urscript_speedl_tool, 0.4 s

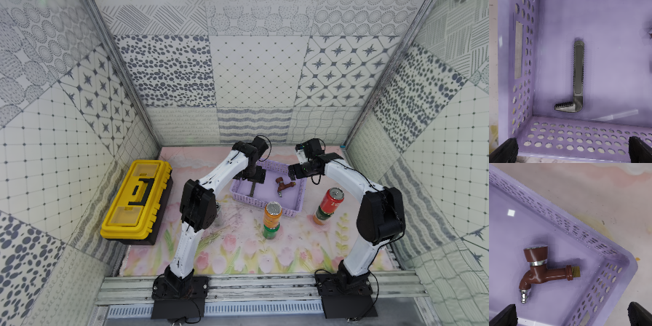R 260 751 559, -12 88 46, 97 0 25, 86. L 28 749 518, 5 98 21, 98 -1 -20, 86. Camera 891, 1 77 63, 100 -1 0

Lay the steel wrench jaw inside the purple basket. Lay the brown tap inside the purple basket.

speedl(in_tool([0.000, 0.000, 0.000, 0.00, 0.00, 0.00]), a=5) # right
rq_move(0) # right
speedl(in_tool([-0.002, 0.001, -0.002, 0.00, 0.00, 0.00]), a=5) # left
rq_move(0) # left
